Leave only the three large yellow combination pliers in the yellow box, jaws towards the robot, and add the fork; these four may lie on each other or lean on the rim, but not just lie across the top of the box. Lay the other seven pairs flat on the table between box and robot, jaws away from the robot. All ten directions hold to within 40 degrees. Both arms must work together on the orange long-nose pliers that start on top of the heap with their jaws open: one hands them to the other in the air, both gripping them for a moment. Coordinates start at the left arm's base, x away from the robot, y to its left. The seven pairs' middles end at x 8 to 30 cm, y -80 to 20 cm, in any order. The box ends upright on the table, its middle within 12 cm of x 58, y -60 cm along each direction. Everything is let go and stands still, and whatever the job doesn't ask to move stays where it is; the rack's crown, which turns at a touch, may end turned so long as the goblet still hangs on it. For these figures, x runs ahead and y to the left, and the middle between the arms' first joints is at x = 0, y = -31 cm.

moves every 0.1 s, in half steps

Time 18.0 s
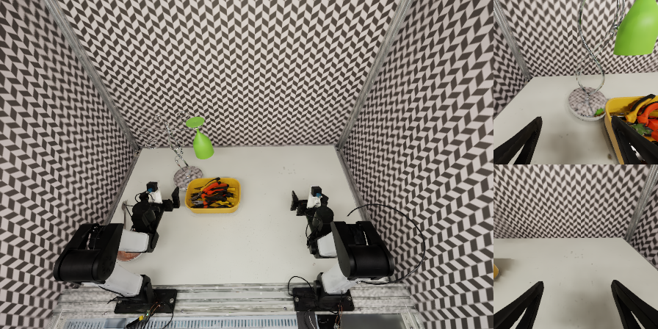C550 R559690371490513599600502509096 L413687375503514599600502497095

R477494498 L500486482486502502494
R453490498 L500472463470504502494
R411476495 L501448436450506503487
R388462493 L500450421431510506490
R370452496504510502500 L503484402406512507484
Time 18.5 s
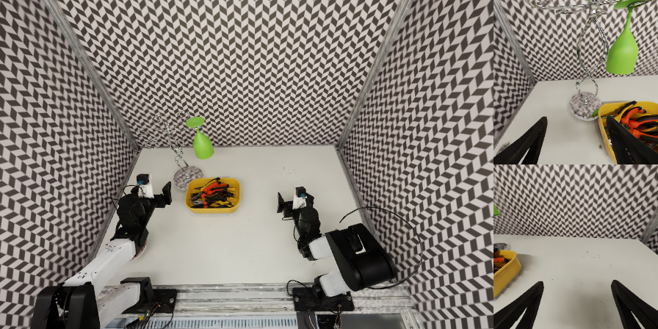C550 R540687369482514597598501518096 L413668369504522597600503495078

R367452498503516503500 L505518383386514508489
R375464499498522501500 L507520364377514508485
R387474500497524500500 L507498349380516508490
R420494503486508483491 L507492357396514505491
R446504502477490467491 L505506371410512503500
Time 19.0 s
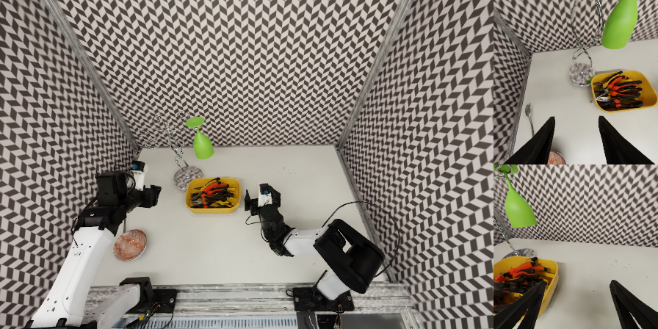C550 R510680367480513597598500520092 L413660357506563578599504489059

R460506500471474454487 L506536400432508501500
R448502495468458448492 L507548425453506501500
R437504491466448445488 L505532451473504499500
R432514485462444443492 L505512475486504499500
R431520481460440442488 L502502487494504500500
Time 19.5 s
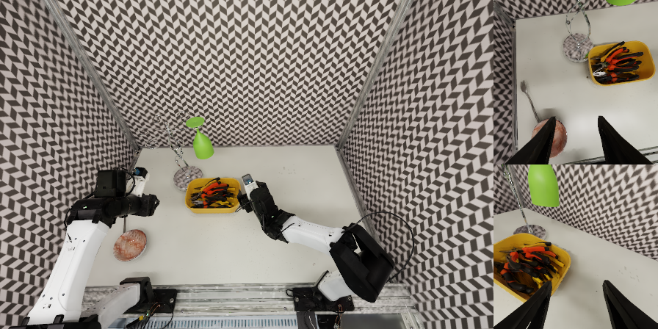C550 R499677369465538585587478545071 L413664344508582557599501486057

R432522476459440440491 L503498492
R435532477458438439487 L502496496
R440544473457438437491 L502494499
R441546469457438437488 L501492502
R446540465455438438492 L500492503
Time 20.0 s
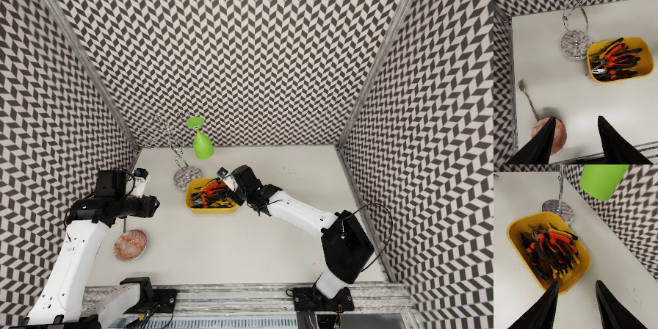C550 R484677369457567560556467576051 L414664344509583555599500484057

R446534462456438440488 L500496503
R451532458456438440491
R453534451456438440488
R460536447456440440492
R480536446461450449493
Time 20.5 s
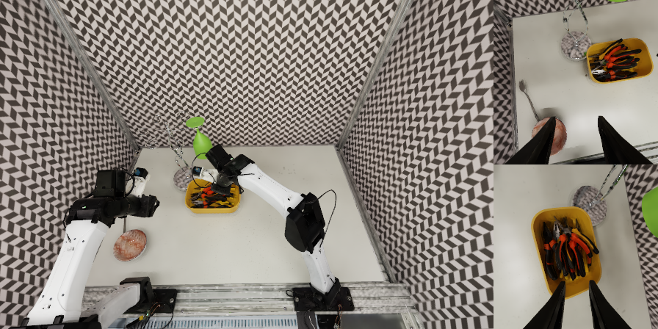C550 R468677371465588532517472595034 L413664344509583556599500484057

R500534445465462456500
R520532446471474467500
R523522456479484479500
R521520460483490486500
R512514471487494490500
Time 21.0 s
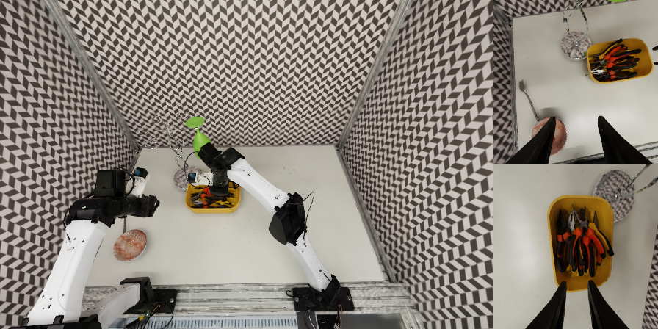C550 R469680366475595519502481598031 L413664344509583556599500484057

R507512478490494495500
R503510482492496497500
R500508487495496497500
R499508490
R498506494
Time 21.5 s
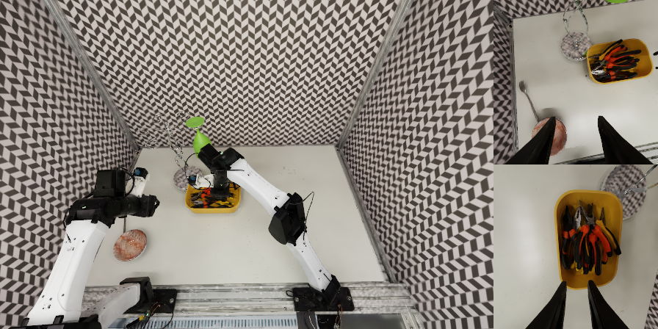C550 R470681364477596515500485599031 L413664344509582556599500484057

R497504500
hold
R498496504
R498496504
hold
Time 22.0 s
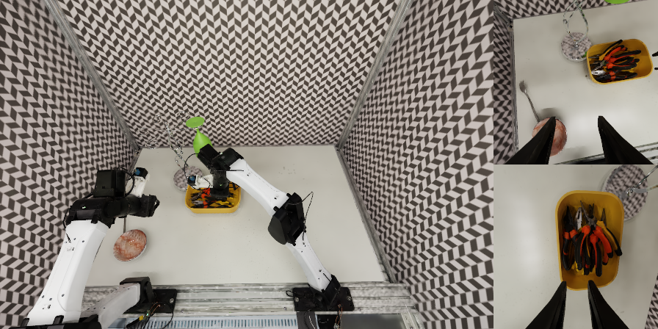C550 R470681364476596515499485599031 L413664344509582556599501484057

hold
hold
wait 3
R491520505504500502500
R482538510505500503500
R476554512508500503500
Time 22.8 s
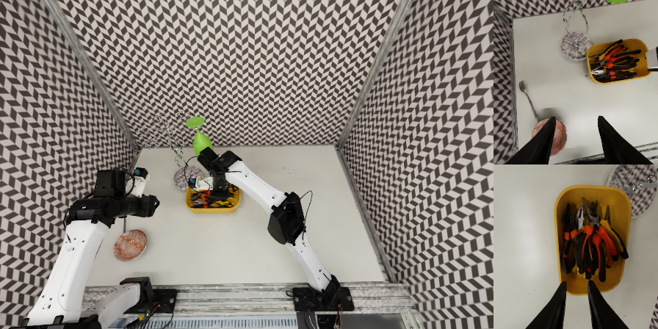C550 R469687364478597513499486599031 L413664344509582556599500484057

R472542516512502508500
R471532522513502510500
R476524524513502510500
R480520525513502510500
R484528521511502506500
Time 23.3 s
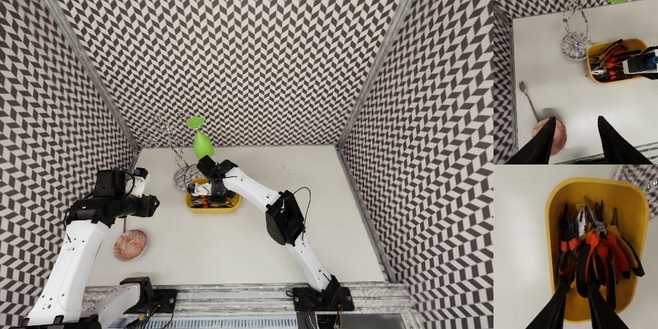C550 R466696366476596516498483599031 L413664344509582556599500484057

R490518516508502503500
R492504515508502503500
R498504510
R501504507
R501504504
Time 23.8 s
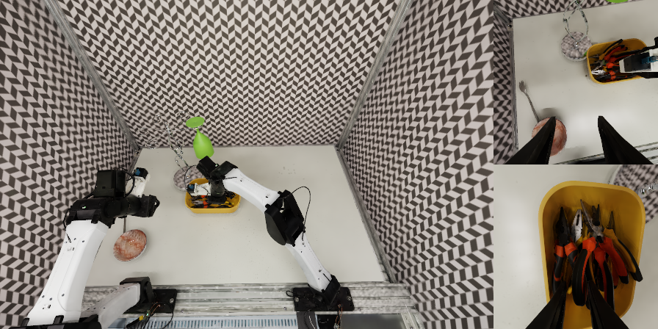C550 R464697367474595518499481598031 L413664344509582556599500484057

R503506503
R503502503
hold
R500494503
R498494501
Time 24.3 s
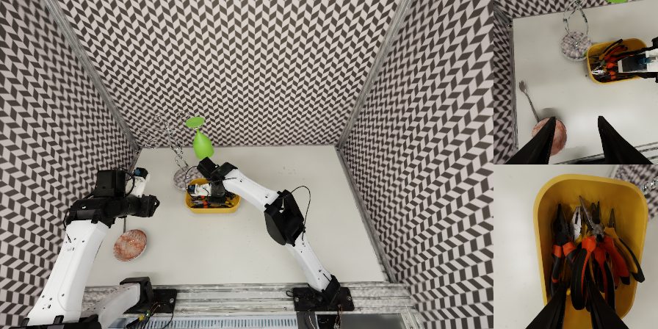C550 R465699368475595519499480598031 L413664344509582556599500484057

R500494500
R500496500
R499496498
R499496498
R499496498
R499496498
R499496498
R500496500
R500496500
R500496500
R500496500
R500496500
hold
R500496500
R500496500
R500496500498500501468
R500496500498500501468
R499498493496500501487
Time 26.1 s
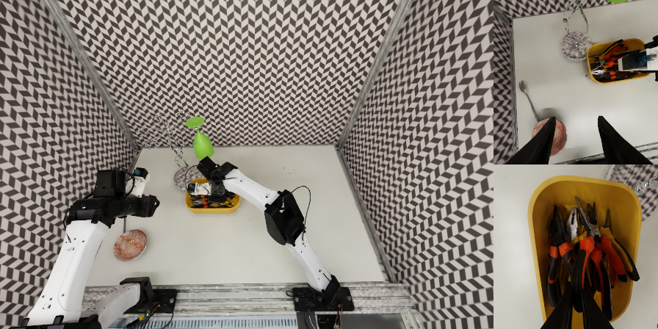C550 R465698369474594521500478598014 L413664344509582556599501484057

R499500490494498500487
R501500492494500500487
R501474492
R499450493
R501426489500500503490
R504418486504502505490
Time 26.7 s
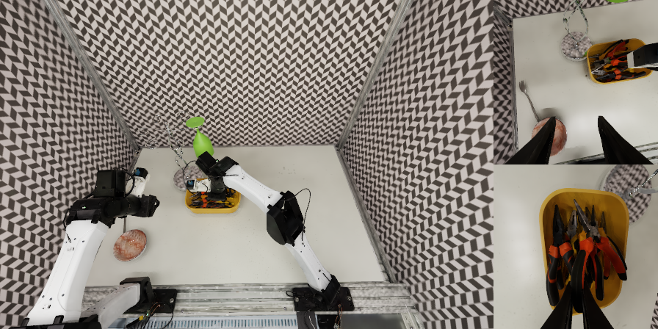C550 R465691367475595519500480598014 L413664344509582556599501484057

R511438480523514515490
R517440480543526529490
R522434476562532539490
R514430480570534545490
R497430500578538551490
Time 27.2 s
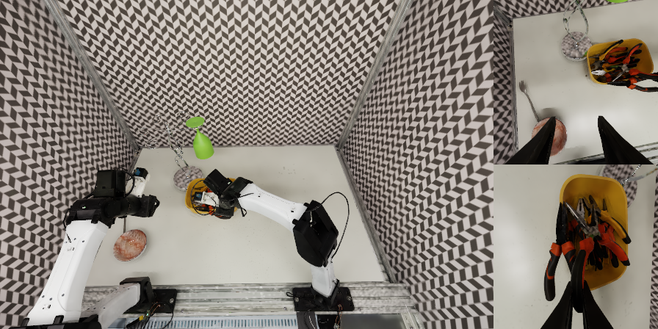C550 R474688355473590535511467594013 L413664344509582556599501484057

R490426519584544557490
R495412531589550563490 L521496503496492495500
R497394534593554568490 L543492508493484492500
R502380533594556572490 L587482518488468484500
R505370530594556575490 L610470527483452477500
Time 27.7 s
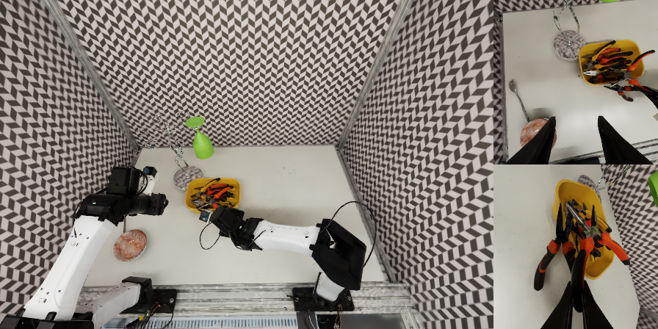C550 R478692345468563571533437570013 L424664345511584553599496486057

R508370530580552571490 L632462534479434473500
R512372532567548566490 L638462535475418471500
R510378536552540558490 L640468530471410469500
R512390535540532550490 L637472527471408469500
R512410529530526541490 L613478518472414474500
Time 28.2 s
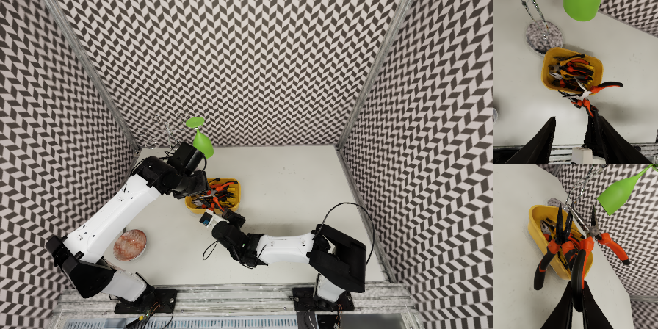C550 R478684346469538587552429548013 L460656354510589544595477523057

R512426524523522533490 L597482512473424478500
R513432521520520530490 L557490501478440487500
R511436519519518528490 L530498495481454493500
R510438518519516528490 L501506486484468500500
R505444515517512525490 L490506488488480505500
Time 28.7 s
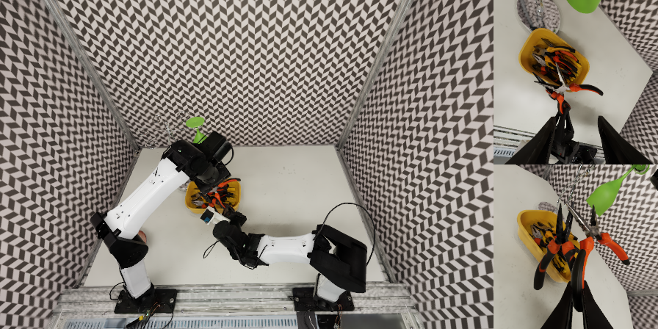C550 R480681348473531591558430542013 L473652357509592539580470551057

R502454511514510522490 L488508489491488508500
R497464508510506518490 L491508492494494508500
R495478507506502513490 L492510494494496508500
R494488502504500507490 L493510495495496510500
R494494500 L493508498497498508500
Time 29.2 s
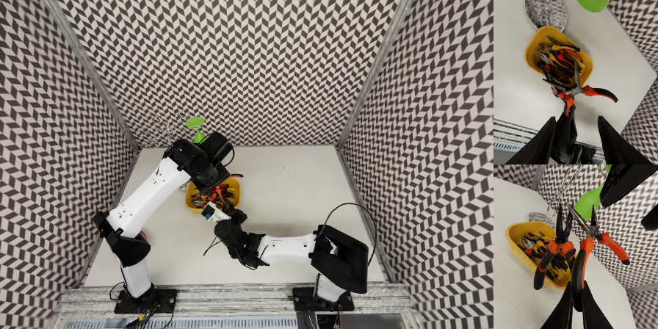C550 R480675349474524594565433535013 L472653356506593536579473555057

L496506498
R497504500 L496502498
R497506500
R497504500
R497504500
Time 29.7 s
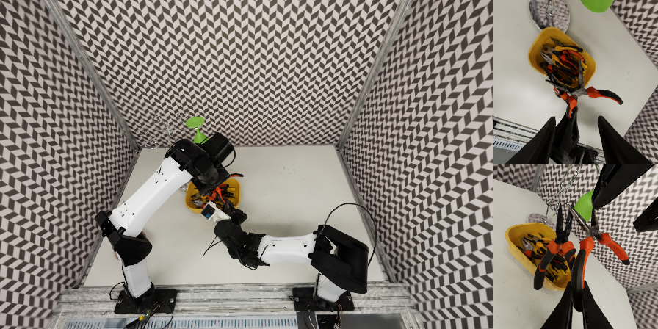C550 R480675349474523594566433535013 L472653356504593536579475556057

R497504500
R497504500
R497504500
R497504500
R497504500
R497504500
R499504498
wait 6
R498508483487506503490
R498510464477514507490
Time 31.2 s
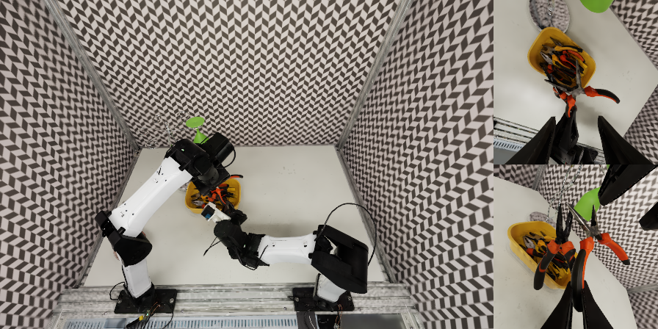C550 R479677348474527593565434537013 L472653356504593536579475555057

R497510447465524512490
R502504441462532517490
R514508440461540515490
R529524441458544510490
R538542443457544502490
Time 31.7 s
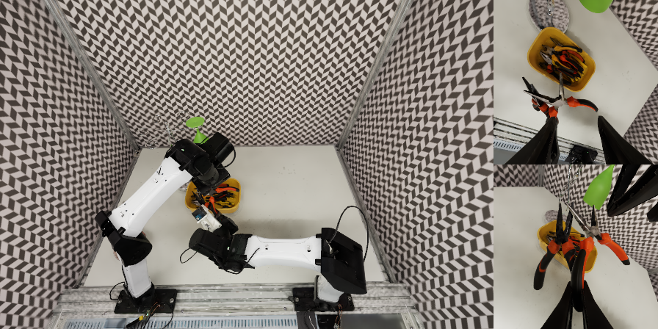C550 R473675335479546586578455543013 L472653356504593536579475555057

R543552442456544498490
R543554442456542498490
R538550443456542498490
R537550445456540498490
R537552447456540498490
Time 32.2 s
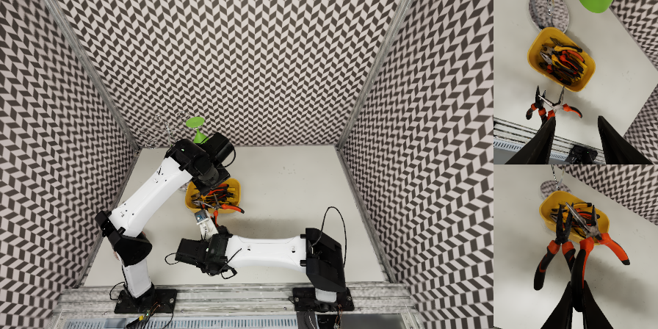C550 R473682325491569572589474536013 L472653356504593536579475555057

R535556449456538498490
R534560450458536497490
R531562453458534497490
R527562455458534497490
R530570464464528492490
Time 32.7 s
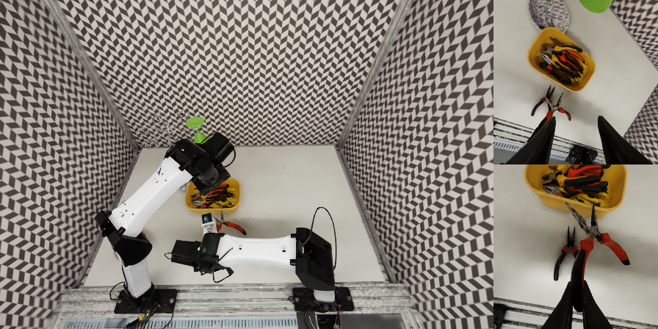C550 R472691316495585552597492523013 L472653356504593536579475555057

R532574473471522488490
R537564484480514483490
R539562493489510481490
R541560499493506480490
R543562500496504477490
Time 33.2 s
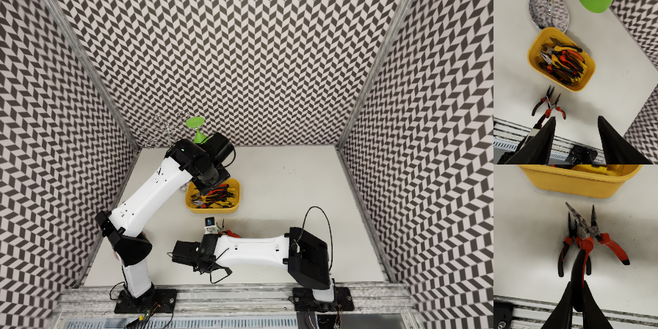C550 R471698313495590544598497517013 L472653356504593536579475555057

R542558503496504477490
R541548502499502477490
R541546502499502477490
R544546502498502476490
R544548502498502476490
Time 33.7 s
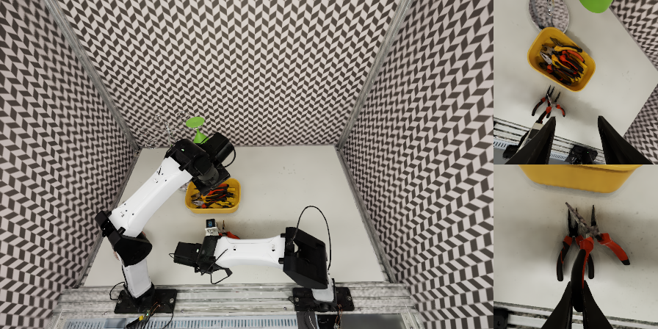C550 R471701313494590544599498517013 L472653356504593536579475555057

R545548501498502476490
R547544499499502474490
R547538499499502474490
R545534501499502474490
R548532501499502474490
